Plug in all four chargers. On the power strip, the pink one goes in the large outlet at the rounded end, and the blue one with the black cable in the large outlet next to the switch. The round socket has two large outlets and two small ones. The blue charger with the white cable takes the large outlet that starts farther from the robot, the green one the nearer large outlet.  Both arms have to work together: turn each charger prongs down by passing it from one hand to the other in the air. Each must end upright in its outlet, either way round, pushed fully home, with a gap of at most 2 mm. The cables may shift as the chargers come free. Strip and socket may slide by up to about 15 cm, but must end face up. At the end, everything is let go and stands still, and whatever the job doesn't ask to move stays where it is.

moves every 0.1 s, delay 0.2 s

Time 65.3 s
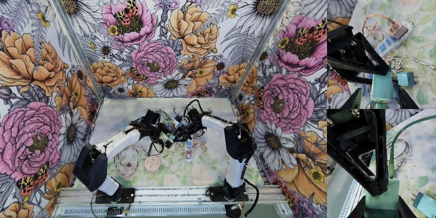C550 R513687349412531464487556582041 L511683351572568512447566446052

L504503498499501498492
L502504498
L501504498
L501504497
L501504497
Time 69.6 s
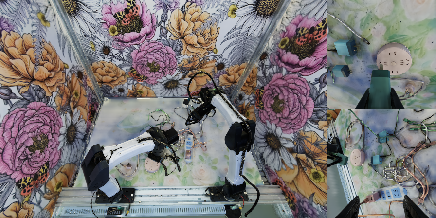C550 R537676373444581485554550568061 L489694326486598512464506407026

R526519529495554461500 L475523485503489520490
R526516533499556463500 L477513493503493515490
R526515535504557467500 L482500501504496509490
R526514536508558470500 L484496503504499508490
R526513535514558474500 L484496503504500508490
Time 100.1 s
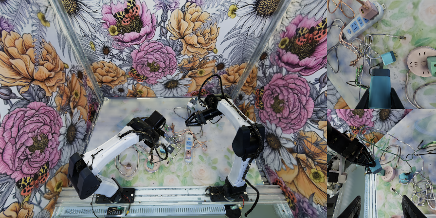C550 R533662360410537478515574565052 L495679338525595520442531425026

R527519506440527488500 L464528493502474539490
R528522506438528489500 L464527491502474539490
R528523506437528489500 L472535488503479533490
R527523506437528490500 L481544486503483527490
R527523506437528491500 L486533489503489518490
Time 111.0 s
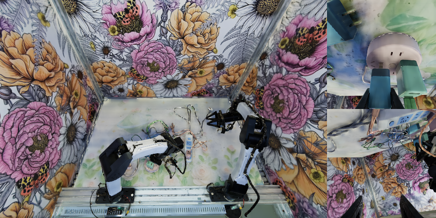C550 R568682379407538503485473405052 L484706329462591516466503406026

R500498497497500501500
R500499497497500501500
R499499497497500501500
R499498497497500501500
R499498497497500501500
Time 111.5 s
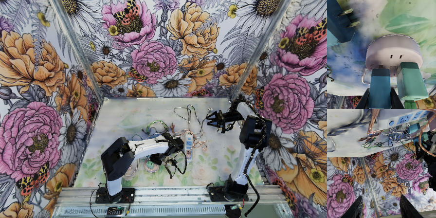C550 R568681379407538504485473405052 L484706329461591516467503406026

R499498497497500501500
R499499497497500501500
R499498497497500501500
R499498497497500501500
R499498497497500501500
R499498497497500501500
R499498497497500501500
R499498497497500501500
R499498497497500501500
R499498497497500501500
R499498497497500501500
R499498497497500501500
R499499497496500501500
R499499496496500501500
R499499496496500501500
R499499496496500501500
R499499496496500501500
R499499496496500501500 L500502500499500500507
R499499496496500501500 L500504500
R499499496496500501500 L502510498498500499500
R499499496496500501500 L504514496497500498500
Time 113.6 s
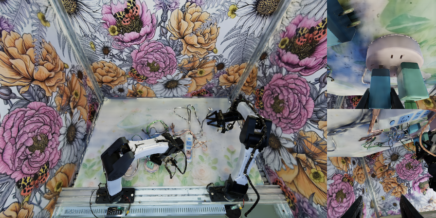C550 R568681379407538504485473405052 L484706329461591516467503406026

R499499496496500501500 L504514496497500498500
R499499496496500501500 L505515494496500497500
R499499496496500501500 L506518493496499497500
R499499496496500501500 L507520493495499496500
R499499496496500501500 L506521493495499497500
R499499496496500501500 L506522492494499496500
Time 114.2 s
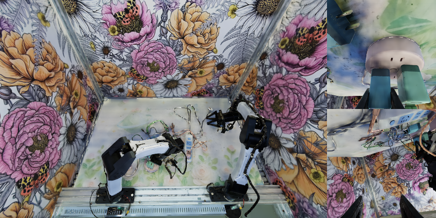C550 R568681379407538504485473405052 L484707329461591516467502406026

R499499496496500501500 L507524491493499496500
R499499496496500501500 L508522490493498495500
R499499496496500501500 L508522490493498495500
R499499496496500501500 L508522490493498495500
R499498496496500501500 L508522490493498495500
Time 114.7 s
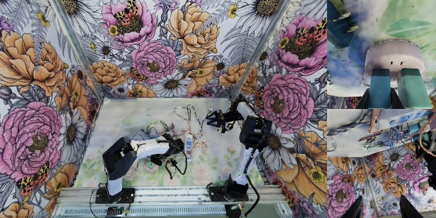C550 R568682379407538504485473405052 L484709329460590516467502406026

R499498496496500501500 L508522490493498495500
R499498496497500500500 L508522490493498495500
R499497496497500500500 L508522490493498495500
R499497496497500501500 L508522490493498495500
R499497496497500501500 L508522490493498495500
R499497495497500501500 L508522490493498495500
R499498495496500501500 L508522490493498495500
R499498496496500501500 L508522490493498495500
R499497496497500501500 L508522490493498495500
R499497495496500501500 L508522490493498495500
R499498495496500501500 L508522490493498495500
R499498495496500501500 L508522490493498495500
R499497495496500501500 L508522490493498495500
R499498495496500501500 L508522490493498495500
R499498495496500501500 L508522490493498495500
R499498495496500501500 L508522490493498495500
R499498495496500501500 L508522490493498495500
R499498495496500501500 L508522490493498495500
R499498495496500501500 L508522490493498495500
R499498495496500501500 L508522490493498495500
R499498495496500501500 L508522490493498495500
R499497495496500501500 L508522490493498495500
R499497495496500501500 L508522490493498495500
R499498495496500501500 L508522490493498495500
R499498495496500501500 L508522490493498495500
R499498495496501501500 L508522490493498495500
R498498495496501501500 L505514493495499497508
R499498496496500501500 L502507497498500499500
R499497497497500500500 L501504498499500499500
R499496497497500500500 L501501500500500499500
R499496497497500500500 L501501499499500499514
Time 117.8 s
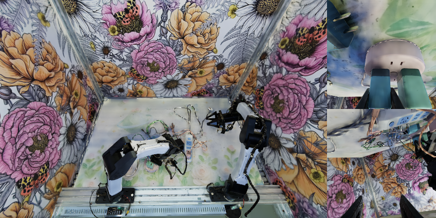C550 R568682379407537503486473405052 L484709329460590516466502406026

R499496497 L501502499499500499509
R499496497 L501502499
R499496497 L501501499
R499496497 L501502499
R499496497 L501502499
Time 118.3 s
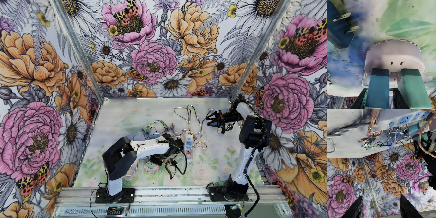C550 R568682379407537503485472405052 L484709329460590516466502406036

R500496497 L501501499
R500497497 L505495497
R499497496 L508489496
R499498496 L515478493
R499498496497500501500 L520468490
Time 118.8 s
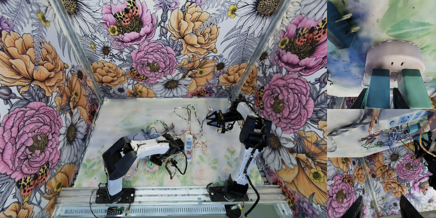C550 R568682379407538504485473405052 L485708329461591516467502406036

R500498496497500501500 L520465487
R499498496497500501500 L515466486498498501500
R499498496497500501500 L513474487504486497509
R499498496497500501500 L513480488509475492509
R499498496497500501500 L514489490514465487515
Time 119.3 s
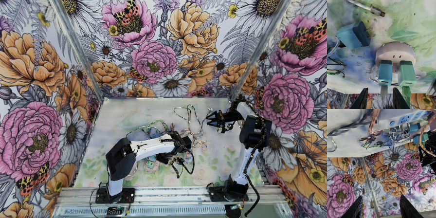C550 R568682379407538504485473405052 L494697328465592519468507405039

R499498496497500501500 L515495493518459483510
R499498496497500501500 L516498497519455479506
R499498496497500501500 L518500500521453475500
R499498496497500501500 L516500502521452473500
R499498496497500501500 L517498503521452472500
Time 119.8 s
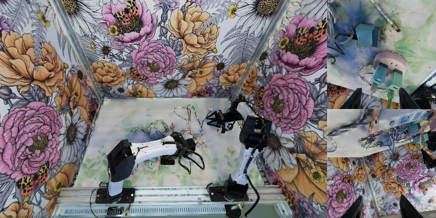C550 R568682379407538504485473405052 L499697326470593522515527405053

R499498496497500501500 L518498505520452470500
R499498496497500501500 L517498507519453469500
R499498496497500501500 L515499509518453468500
R499498496497500501500 L516498510517453467500
R499498496497500501500 L517498512516452466500
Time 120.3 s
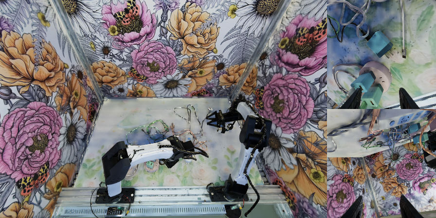C550 R568682379407538504485473405052 L502700326482594528570532437053

R499498496496500501500 L517498513515452466500
R499498496496500501500 L512513519513460470500
R499498496496500501500 L507528525511468475500
R499498496496500501500 L506522522509480482500
R499498496496500501500 L510507519508488486500
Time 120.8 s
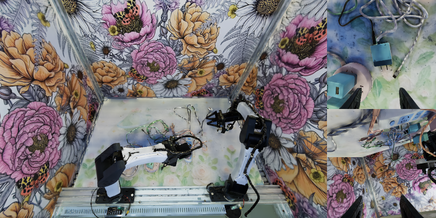C550 R568681379407538504485473405052 L503707328494594534598513484053

R499498496496500501500 L515495514508494490500
R499498496496500501500 L511494510506497493500
R499498496496500501500 L506495507505498496500
R499498496496500501500 L504495506504499497500
R499498496496500501500 L502496505503499498500
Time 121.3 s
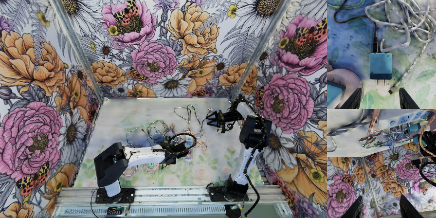C550 R568681379407538504485473405052 L505710332499592538600503494053

R499498496496500501500 L501497503
R499498496496500501500 L500497501
R499498496496500501500 L499498501
R499498496496500501500
R499498496496500501500
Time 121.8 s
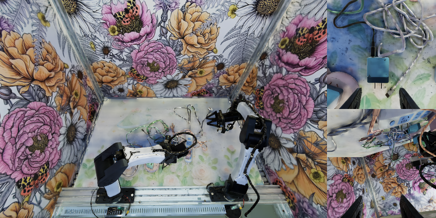C550 R568681379407538504485473405052 L505710333500591541600502495054

R499498496496500501500 L500498500
R499498496496500501500 L500498500
R499498496496500501500
R499498495496500501500
R498499495496500501500
R498499495496500501500
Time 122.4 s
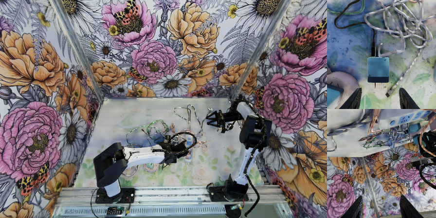C550 R568681379407538504485473405052 L505709333500591541600501496054

R499499495496500501500
R499499495496500501500
R499499495496500501500
R499499495496500501500
R498499495496500501500
R499499495496500501500
R499499495496500501500
R499499495496500501500 L499509502
R499498495496500501500 L498517505
R499499495496500501500 L499517505
R499498495496500501500 L502518506
R499498496496500501500 L505519506
R499498496496500501500 L504522506
R499498496496500501500 L502522505
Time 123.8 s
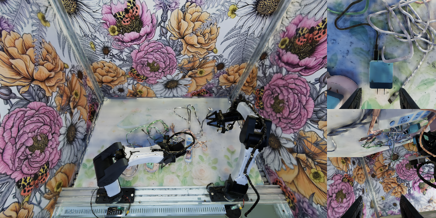C550 R568681379407538504485473405052 L504712335501591542600500497054

R499498496496500501500 L503519504
R499498496496500501500 L503515502
R499498496496500501500 L503515502
R499498496496500501500 L503516502
R499498496496500501500 L502518502
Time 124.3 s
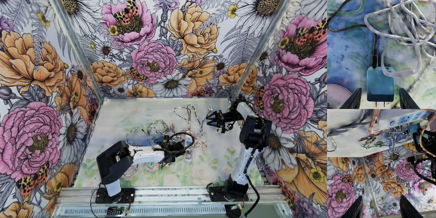C550 R568681379407538504486473405052 L504716337501591542600500497054

R499498496496500501500 L502517501
R499498496496500501500 L502514500
R499498496496500501500 L502511499
R499498496496500501500 L502510499
R499498496496500501500 L501511498
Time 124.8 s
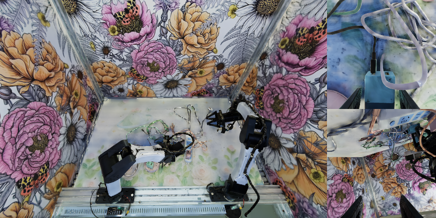C550 R568681379407538504486473405052 L505718338501591542600500497054

R499498496496500501500 L501509498
R499498496496500501500 L501506498
R499498496496501501500 L501502499
R499498496496500501500
R499498496496500501500
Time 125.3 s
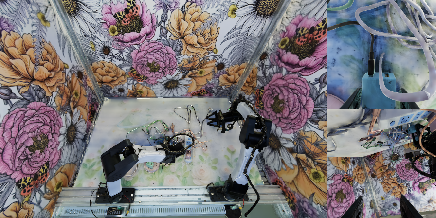C550 R568681379407538504486473405052 L505721338501591541600501496054

R499498496496500501500
R499498496496500501500
R499498496496500501500
R499498496496500501500
R499498496496500501500
R499498496496500501500
R499498496496500501500
R499498496496500501500
R499497496496500501500
R498497496496500501500
R499497496496500501500
R499498496496500501500
R499498496496500501500
R499498495496500501500
R499498495496500501500
R499498495496500501500
R498498495496500501500 L500500500500500500460
R498498495496500501500 L500500500500500500460
R499498495496500501500 L500500500500500500462
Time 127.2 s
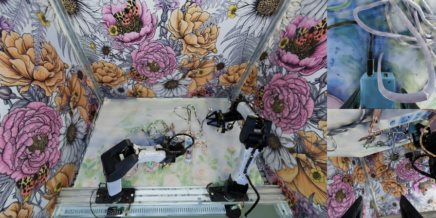C550 R568681379407538504486474405052 L505721338501591541600501495039

R499498495496501501500 L500500500500500500462
R498498495496500501500 L500500500500500500462
R498498495496500501500
R499498495496500501500
R499498495496501501500 L500489495
R499498495496501501500 L500479490
R499498496496500501500 L500457486
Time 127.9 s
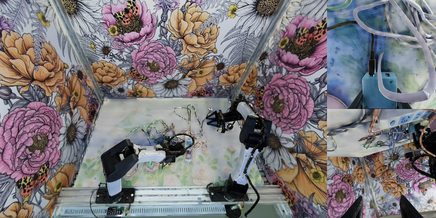C550 R568681379407538504486474405052 L505721338501591541600501495039

R499497497 L503436486
R499496497 L509418494504500497490
R499496497 L507413500505500498490
R499496497 L501434507514504507490
R499496497 L497454512524507515490
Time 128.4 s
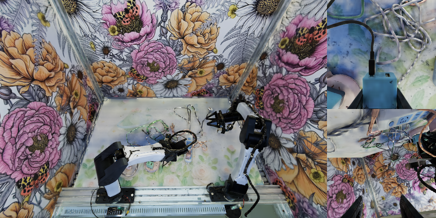C550 R568682379407537503485472405052 L507702335502591541600500494039

R490496493498497500500 L496472516531511520490
R481496488499493500500 L500477522536513521490
R464496480501486500500 L503480528539513521490
R450496472503480499500 L505482530541513521490
R442496466503477499500 L509479530543514520490
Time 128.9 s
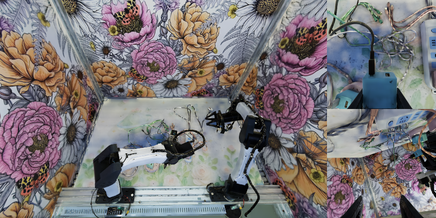C550 R564682378407537500490473404052 L507694339493575565596524484039

R443496462503476498500 L513474530544515518490
R446496462502479498500 L516470529545515517490
R448497464500481498500 L519465528545514515490
R448500467495486498500 L521460527546514513490
R447504472491492497500 L522457527547514513490
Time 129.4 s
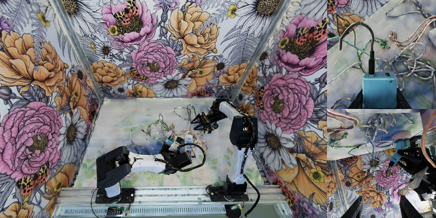C550 R540682366411538474519478404052 L507697347495541591578558478039

R465504483493497498500 L516459522540510508490
R481502498 L509460517534507505490
R493500512509503503500 L502459513528504501490
R498501516512503504500 L499458508523502497490
R498501516513502504500 L499459504518500494490
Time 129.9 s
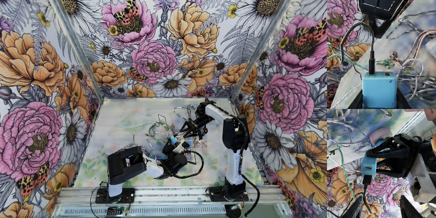C550 R527682355417537458526459413052 L513696353505516599565574485039

R497502516514502505500 L501463502513500491490
R497503516514502505500 L502469501508499490490
R496504515513501504500 L501478500506499491490
R496505515512500504500 L501483500504499492490
R497505513511500503500 L501484500504500492490
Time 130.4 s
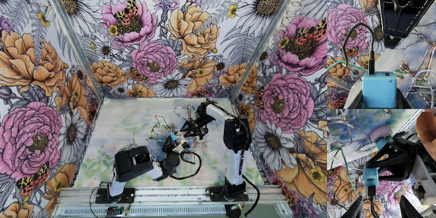C550 R527681356416537460525461411052 L512690354506504600564577493039

R497505511509500502500 L502487500503500493490
R498504509508500502500 L502490500502500494490
R498503506505500501500 L502493500501500496490
R499502504503500501500 L502494500
L503495500
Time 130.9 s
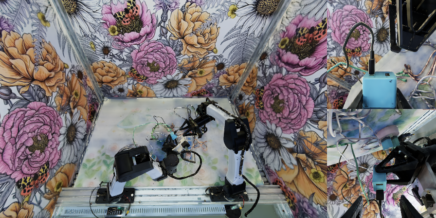C550 R526682358415538463526469408052 L512687354505501600568574496039

L503496500
L503496500
L502496500
L501497500
L500498500
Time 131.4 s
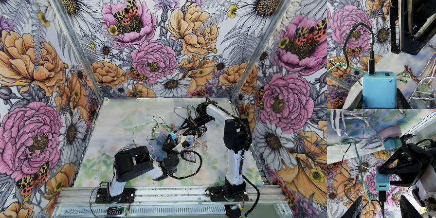C550 R526683359415538464526471408052 L513687354505500600568573496039

hold
hold
hold
hold
hold
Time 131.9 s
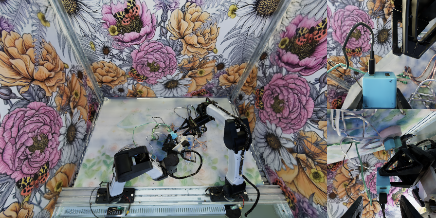C550 R526683359415538464526471408052 L512686354505500600570572497039

hold
hold
hold
hold
R491500496498501497500
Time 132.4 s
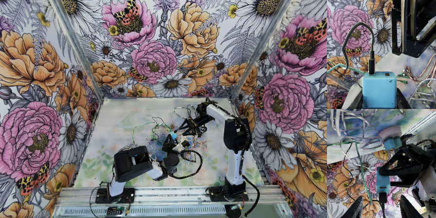C550 R526683359415538464526471408052 L512686354505500600569572496039

R484500493497501495500
R484500494499501496500
R481498494502500497500
R482500496503500498500
R483501497503500499500
R484502497503500499500
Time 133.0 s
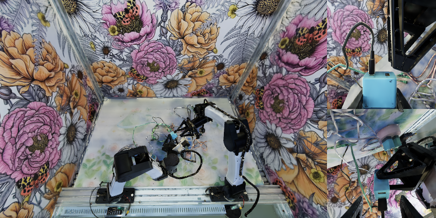C550 R521683357416539464523465409052 L512686354505500600569572496039

R489500499504500500500
R490498500504500500500
R490498499505500500500
R488498498504500500500
R489498497504499500500
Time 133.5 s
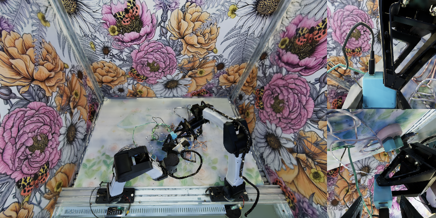C550 R518685356416540464522464409052 L512686354505500600569572496039

R490498499505499501490
R491498499505499501490
R493498499504500501493
R494496499504499501500
R495495499505499501500
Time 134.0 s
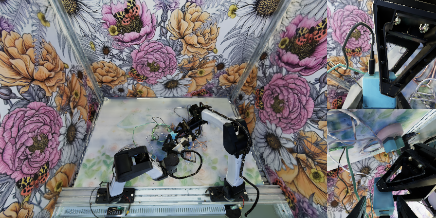C550 R516686355416540464522464409041 L512686354505500600569572496039

R495495500505499501500
R495495500505499501500
R496496499504499501500
R498498500502500500493
R500501500501500499493
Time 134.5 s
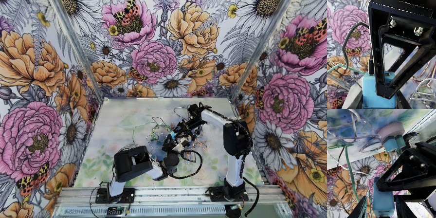C550 R515685355416540465522467408041 L512686354505500600569572496039

hold
hold
hold
hold
R500502500500500499466
R500501500500500499466
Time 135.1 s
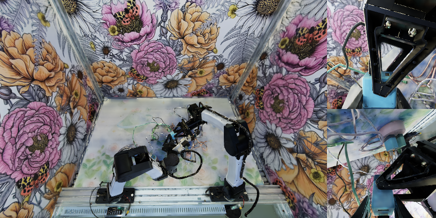C550 R514684355415540465522468408034 L512686354505500600569572496039

R501502501500500499474
R501502501500500499474
R501501501500500499474
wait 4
L500500500500500500524
L500500500500500500524
L500500500500500500522
R499498501
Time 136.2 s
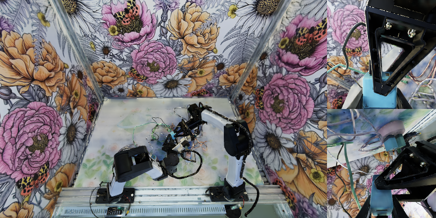C550 R515685355416542465522467408027 L512686355505500600569572497061

R498496501
R498496501500500503490
R504492503502499502490 L500501492
R510489505503497501490 L499501484
R514496504512490497490 L498501469
R518510503518484492490 L495502458
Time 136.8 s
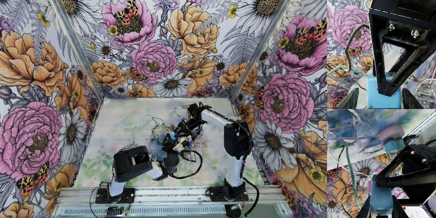C550 R515683355417543465523469408026 L513686353505500600569572496062

R521522499522479488490 L491502457
R523526496523475485490 L488501462500497502500
R525525496524473485490 L486482471500496502500
R527523496524471485490 L486463475500496502500
R529522496523469485490 L488446485499496503500
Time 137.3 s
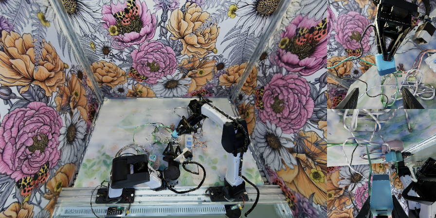C550 R521685358430561463541492409026 L514683337508499600571571495062

R529521495522467484490 L491442492499497506500
R529520495521465484490 L497467498499498510500
R531518496520464484490 L501495499499499513500
R533516497518464484490 L503517499498499516500
R534515499517463483490 L504519499499500514500
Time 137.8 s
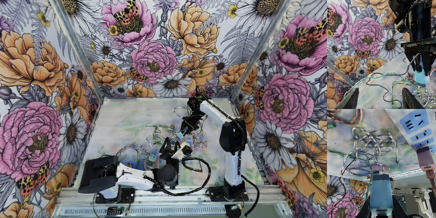C550 R529689359455581464571508430026 L510659334505498600578563498062

R535513499515462483490 L504516499499500511500
R535511500514461483490 L504514499499500509500
R526525496509467485490 L503512499499500507500
R517539493504472486490 L501507499499500504500
R510536493501481490490 L501504500
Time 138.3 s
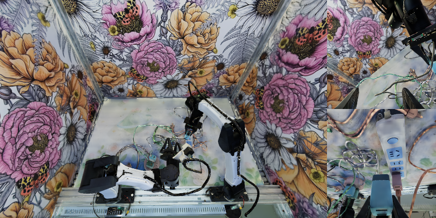C550 R539692359482594470594507466026 L511663334505499600570571497062

R507526497501488493490
R506516502502493496490
R507511501501496496490
R506510499500497496490
R506510497499497496490
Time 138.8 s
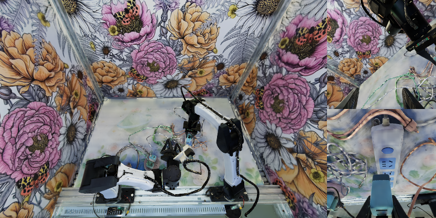C550 R540698358492595470598502480026 L511664334505500600569573497062

R505508498499498497490
R503506498
R501504499
R500503499
hold
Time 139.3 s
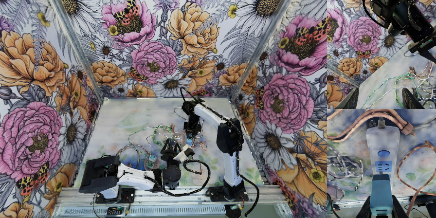C550 R542700357495595469598499482026 L511664334505500600569572497062

hold
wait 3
R499501499502500500490
R499503499504499500490
R498504500507499500490
R497500503510499501490
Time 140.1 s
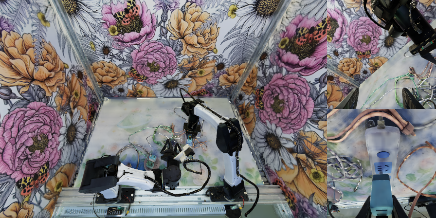C550 R541703356497595468598497483026 L512664334505500600569572497062

R497495505510500502490
R497497507508500502490
R497497507506501502490
R497496507505501501490
R497496507505501502490
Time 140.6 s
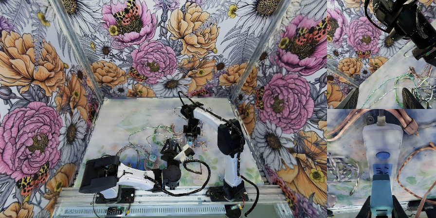C550 R541704355498596472599498485026 L512664334505500600569572497062

R497496507505501502490
R497496507505501502490
R497496507505501502490
R497496507505501502490
R497497507505501501490
R498497505503501501490
R499497504
R501497503
